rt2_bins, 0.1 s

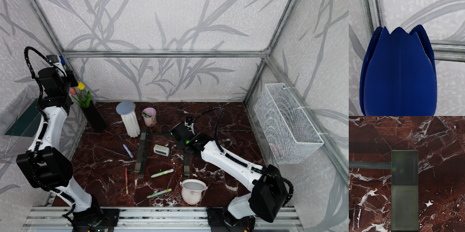R 306 -118 184, 64 -3 -77, -4 -100 0, 61. L 534 456 424, 95 31 -8, 30 -95 -5, 1. Camera -119 -54 885, 64 0 -77, 0 -100 0

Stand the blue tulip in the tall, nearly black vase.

0 128 128 128 128 128 128 88 129 127 115 131 129 144 255
